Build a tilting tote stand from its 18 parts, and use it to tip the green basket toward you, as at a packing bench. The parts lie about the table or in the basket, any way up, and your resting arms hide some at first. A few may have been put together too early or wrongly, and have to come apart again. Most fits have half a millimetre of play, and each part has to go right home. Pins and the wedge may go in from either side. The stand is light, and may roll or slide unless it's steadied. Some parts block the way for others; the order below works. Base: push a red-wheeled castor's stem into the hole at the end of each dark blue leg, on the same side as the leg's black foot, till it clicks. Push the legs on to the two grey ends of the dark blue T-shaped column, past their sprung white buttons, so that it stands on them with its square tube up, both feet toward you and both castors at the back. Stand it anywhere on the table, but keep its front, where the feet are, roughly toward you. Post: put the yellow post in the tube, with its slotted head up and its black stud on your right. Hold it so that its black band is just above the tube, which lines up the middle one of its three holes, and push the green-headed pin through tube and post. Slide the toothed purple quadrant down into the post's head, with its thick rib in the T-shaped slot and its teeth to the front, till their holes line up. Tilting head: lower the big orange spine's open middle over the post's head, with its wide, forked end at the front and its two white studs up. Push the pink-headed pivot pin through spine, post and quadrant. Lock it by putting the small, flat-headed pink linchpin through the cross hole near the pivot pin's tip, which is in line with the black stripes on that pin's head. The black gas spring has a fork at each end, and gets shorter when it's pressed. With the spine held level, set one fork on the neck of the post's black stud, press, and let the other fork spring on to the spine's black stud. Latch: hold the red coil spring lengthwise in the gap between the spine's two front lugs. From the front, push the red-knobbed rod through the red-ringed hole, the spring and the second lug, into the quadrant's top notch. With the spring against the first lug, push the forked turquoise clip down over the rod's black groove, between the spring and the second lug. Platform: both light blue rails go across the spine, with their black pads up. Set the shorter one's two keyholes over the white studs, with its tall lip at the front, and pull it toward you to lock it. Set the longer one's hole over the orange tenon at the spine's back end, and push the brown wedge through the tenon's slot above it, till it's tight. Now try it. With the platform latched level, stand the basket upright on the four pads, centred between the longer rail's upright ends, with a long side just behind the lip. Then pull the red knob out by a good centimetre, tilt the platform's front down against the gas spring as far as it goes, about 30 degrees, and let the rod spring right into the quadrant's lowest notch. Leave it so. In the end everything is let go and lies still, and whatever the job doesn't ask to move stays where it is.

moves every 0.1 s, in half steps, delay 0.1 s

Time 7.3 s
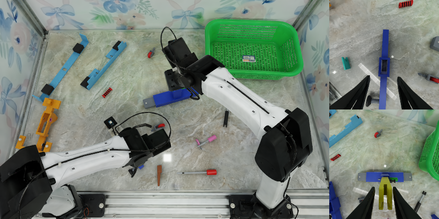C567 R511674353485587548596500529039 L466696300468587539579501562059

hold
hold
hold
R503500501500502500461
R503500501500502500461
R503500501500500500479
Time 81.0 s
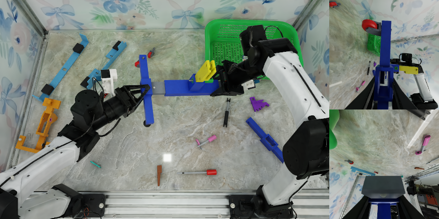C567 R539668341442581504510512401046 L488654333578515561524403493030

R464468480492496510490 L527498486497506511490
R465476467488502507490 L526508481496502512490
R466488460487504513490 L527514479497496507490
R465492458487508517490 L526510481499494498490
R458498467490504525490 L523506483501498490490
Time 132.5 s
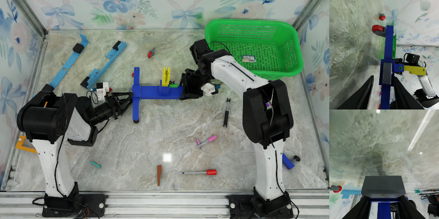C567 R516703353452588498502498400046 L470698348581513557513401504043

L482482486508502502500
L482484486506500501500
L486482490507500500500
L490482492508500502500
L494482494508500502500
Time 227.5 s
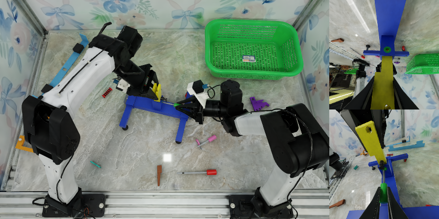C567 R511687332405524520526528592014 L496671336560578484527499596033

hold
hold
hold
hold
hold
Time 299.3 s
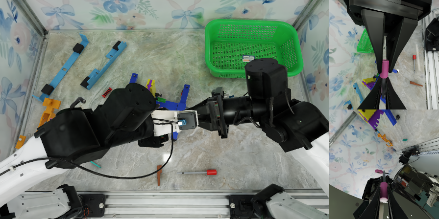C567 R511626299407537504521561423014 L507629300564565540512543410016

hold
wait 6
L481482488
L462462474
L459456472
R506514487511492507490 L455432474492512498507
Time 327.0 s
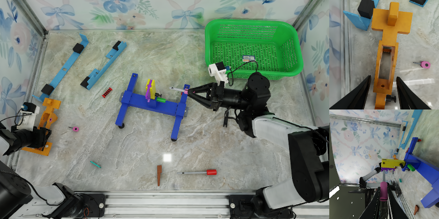C567 R519658331402503519505599509014 L387704316508586550599500484055

L500500500501500502460
L500500500501500502465
L502500499500500500468
L502500499500500500468
L502500499500500500468
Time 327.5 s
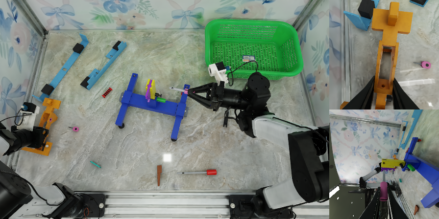C567 R519658331402503519505599509014 L387705316508586551599500484034

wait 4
R472500508 L504470500
R441498515501500502490 L506440499
R444498516 L506438501
R462498512 L516422511500502500490
R490494511 L534418517499502498490
R499492510504504502490 L546420514495502496490
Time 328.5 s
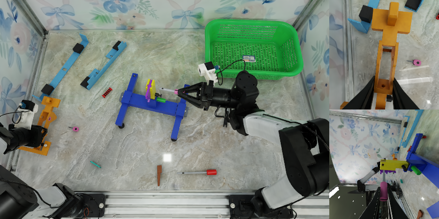C567 R512659332401503517505600508014 L390697316509587548598499482034

R500492507 L557424512495500496490
R499492506 L562430508492496495490
R499494506 L569436509491496496490
R499494506 L547446508493494497490
R499496503 L543444508494492499490
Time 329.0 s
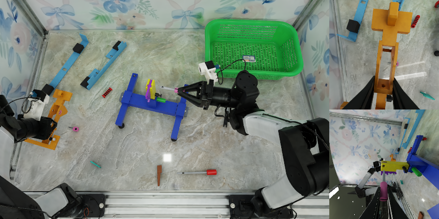C567 R511658333402502518504599509014 L405687318513590542597496478034

L549442510494492499490
L561432514496492500490
L546440514500494500490
L542440511500490500490
L547440511498490501490
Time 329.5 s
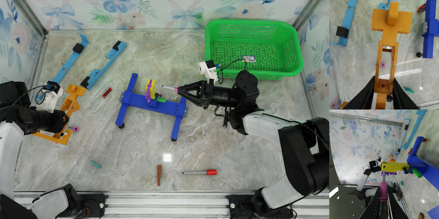C567 R511658333402502518504599510014 L416680319514592537597494478034

L561430514499492503490
L545438515503492501490
L541440512501488502490
L546440509501488502490
L563432515502490503490
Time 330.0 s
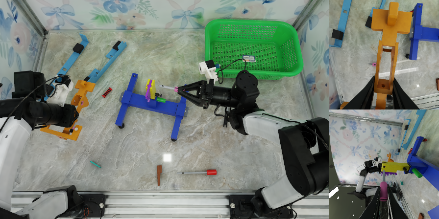C567 R511658333402502518504599510014 L426674320513593534597495478034

L546444514503492501490
L542448514501488502490
L543450513499488503490
L560440517499490503490
L546448516501492502490
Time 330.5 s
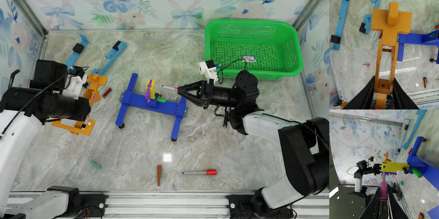C567 R511658333402502518504599510014 L441664322512594533597496477034

L542450514504488502490
L547450511502488503490
L559442515503490505490
L546448516506492501490
L540450515506490501490
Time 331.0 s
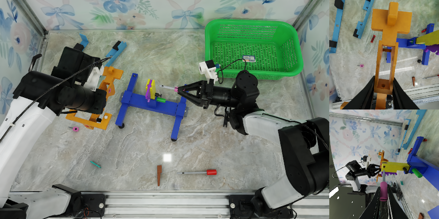C567 R511658333402502518504599510014 L453657323511594533597497476034

L543450513504488502490
L557440519507490503490
L547452515507492503490
L541452512507490503490
L542452511507490503490
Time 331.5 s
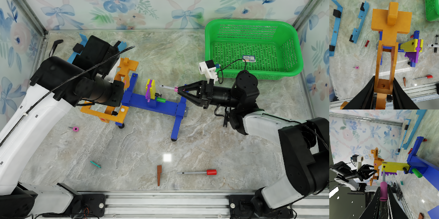C567 R511658333402502518504599510014 L465649325511594534597497477033

L556442517508490502490
L543452513508492502490
L541454512508492502490
L541456512508492502490
L548450517510492501490
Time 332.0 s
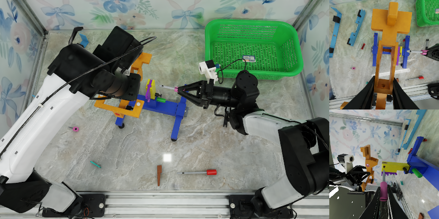C567 R511658333402502518504599510014 L476642327511593536598498478033

L543456513509494499490
L528482511507492503490
L517500508503490505490
L516508511501492506490
L515504512503494505490
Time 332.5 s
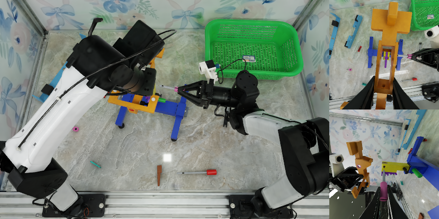C567 R511658333402502518504599510014 L486639328510592538598498479033

L507500515507494503490
L500498512507494503490
L496502512506494501490
L499506513506494501490
L499508513506496501490
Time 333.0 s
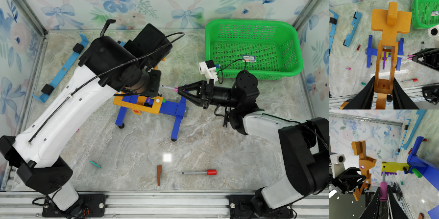C567 R511658333402502518504599510014 L487643328508593535598499480033

L500500514507496500490
L500492514509496499490
L499486513511496498490
L499484513511496498490
L497484511509496499490
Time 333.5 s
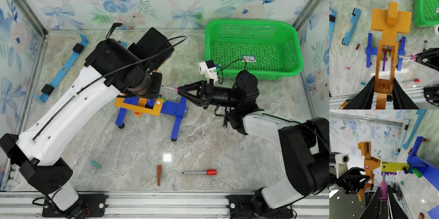C567 R511658333402502518504599510014 L487646328506594534598501481033

L497478511511496498490
L497478511511496498490
L499480510511498498490
L500480507508498497490
L500482504505500497490
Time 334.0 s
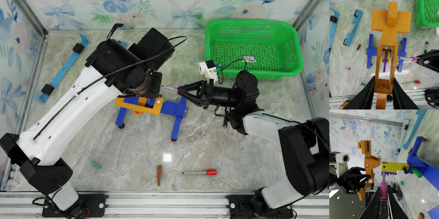C567 R511658333402502518504599510014 L487646329505593536598502482033

L499486503
L497494499
hold
hold
hold
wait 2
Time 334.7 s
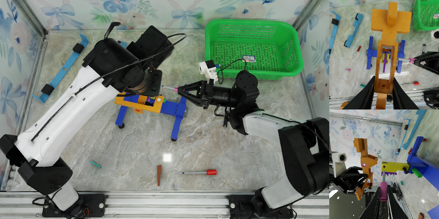C567 R511658333402502518504599510014 L487644330506592538598501482033

hold
L501504497
L501504497
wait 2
L497508499
L498514501
L498514501
L502514503502502499490
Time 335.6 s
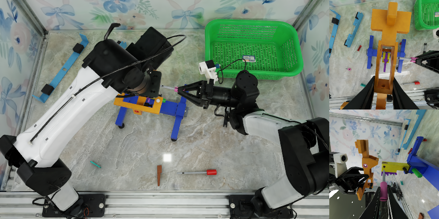C567 R511658333402502518504599510014 L487645329505593537598502482033

L504514507505504497490
L504510507505504497490
L507504507504502495490
L509498511504502495490
L506498510
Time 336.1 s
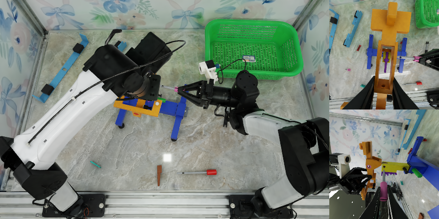C567 R511658333402502518504599510014 L487647329506592538598501481033

L504500507
L503500505
L503502505
hold
hold
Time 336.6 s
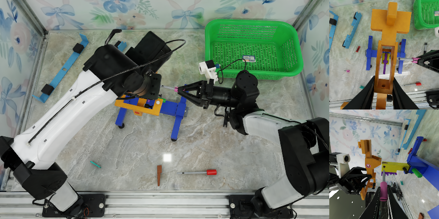C567 R511658333402502518504599510014 L487647330507592539598501480033

hold
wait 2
L497502499
L497506499
L498508501
L501506502
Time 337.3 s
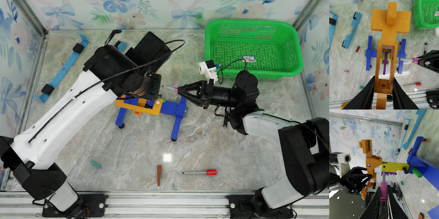C567 R511658333402502518504599510014 L487648330507592538598500480033

L503508501
L503510501
L503508501
hold
hold
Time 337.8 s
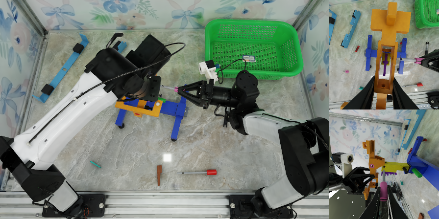C567 R511658333402502518504599510014 L487650330507592538598500480033

hold
hold
hold
L502508496
L504518491
L503524493
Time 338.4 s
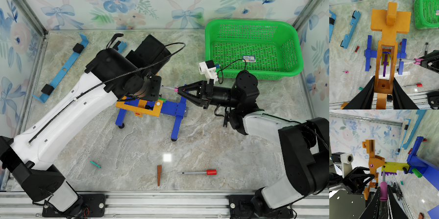C567 R511658333402502518504599510014 L487651330508592538598500480033

L503524498
L503522501
L504524502
L504520502
L503518501
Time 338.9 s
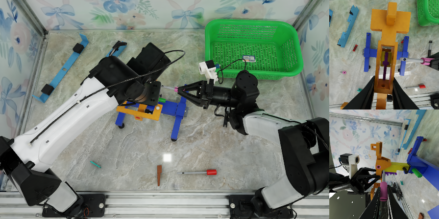C567 R511658333402502518504599510014 L487656329507592538598500480033

L503514501
L503512501
L503512501
L503514501
L503510501
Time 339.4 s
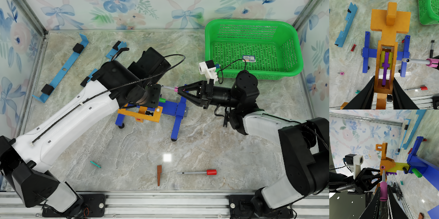C567 R511658333402502518504599510014 L487660329508592538598500480033

hold
hold
hold
hold
hold
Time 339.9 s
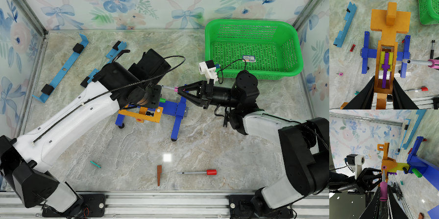C567 R511658333402502518504599510014 L487661329508592538598500480033

hold
hold
hold
hold
R497500502
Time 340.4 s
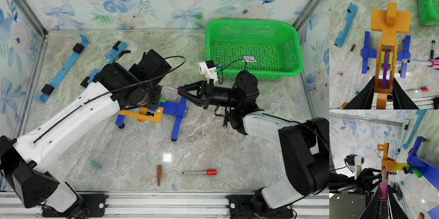C567 R511658333402502518504599510014 L487661329507592539598500480033

R492500505496500500490
R488500507494500501490
R487500510492500503490
R487500510495500503490
R490500511
R492500514
R494498513
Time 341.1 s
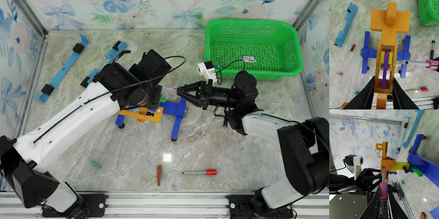C567 R511659333402502517503600506014 L487661329507592539598500480033

R494498513
R495498510
R497496507
R498498504
hold
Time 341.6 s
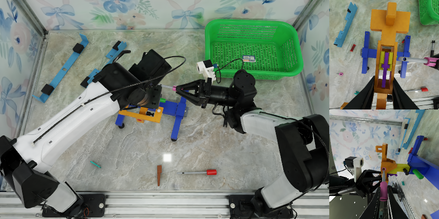C567 R510658334402501518503600507014 L487661329507592539598500480033

hold
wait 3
R496500500
R491500501
R488500500
R491502501
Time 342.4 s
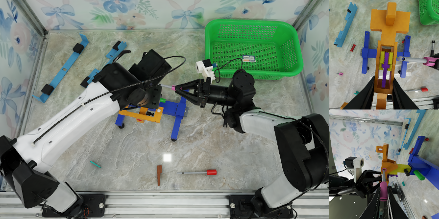C567 R509658334402501518502600507014 L487661329507592539598500480033

R490502504
R489502505
R487502506
R484502505
R489500502
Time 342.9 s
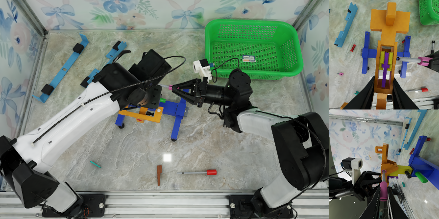C567 R506658335402501518502600507014 L487661329507592539598500481033

R494500501
hold
hold
R493498504484500501490
R487494506472500504490 L503500498500502500490
R482498509459500507490 L504500500
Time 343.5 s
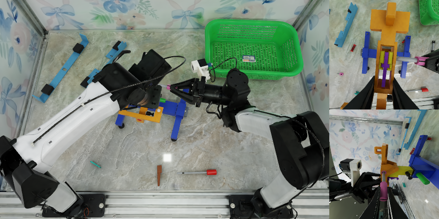C567 R505658335402502518502600502014 L487661329507592539598501481033

R480502510454500510490 L506500499499504498490
R478504507451500512490 L508500497
R478506502449500513490 L508500497500504496490
R477504498475500506490 L508498497
R478502495504500500490 L509498499
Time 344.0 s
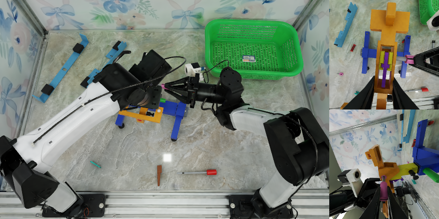C567 R501658336401500517497598478014 L487661329507592539598500480033

R477496498526500493490 L509496499501502497490
R480494498536500489490 L509498499
R483492499534498490490 L509498499
R486496500537498491490 L506498501
R485496502539498490490 L504498502
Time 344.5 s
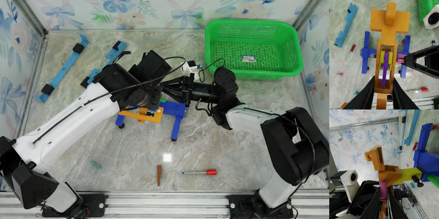C567 R497658337402502518500599489014 L487661329507592539598500480033

R485498502535498492490 L506498501
R487498501527498495490 L506498501
R488498500517498497490 L507498500
R493498500511500498490 L503498501
R498498501508500497490 L499500503500500500490
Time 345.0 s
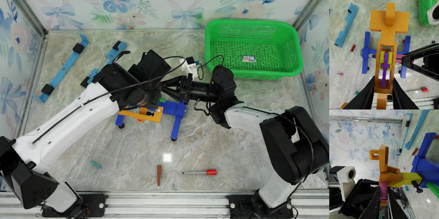C567 R496659338402502518503600503014 L487661329507592539598500481033

R498498501506500499490 L498500501
L497500502
hold
hold
hold
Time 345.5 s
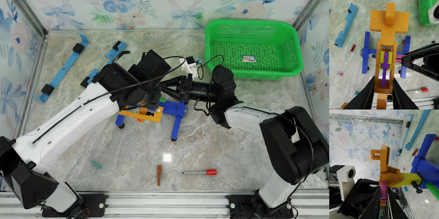C567 R496659338402503518504600505014 L487661329507592539598500481033

hold
hold
hold
hold
hold
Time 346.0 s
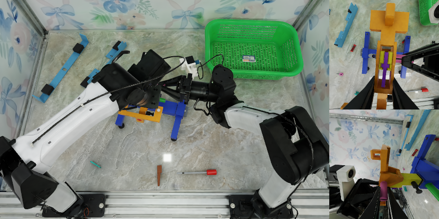C567 R496659338402503518504600506014 L487661329508592539598500481033

hold
R500498500500500500514
R501498502500500500514
R500498500500500500512
R504504500
R507508500
R507508500
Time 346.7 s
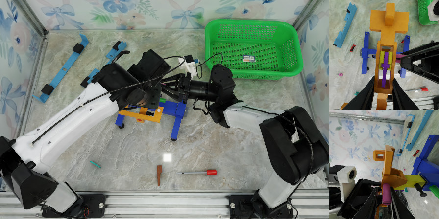C567 R495657338402502518503600507027 L487661329508592539598500480033

R506508499
R503508498
R502508496
R502508496
R502506496
R501504497
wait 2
R532504494
R560506491
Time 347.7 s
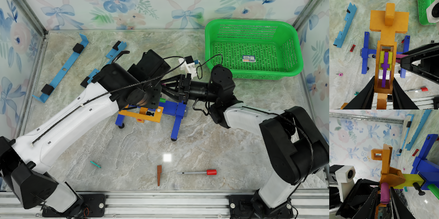C567 R496659337402503518504600505027 L487661329508592539598500480033

R556500491
R553496490500508496500
R549504488494514490500
R554512488488522481500
R554516497487528475500
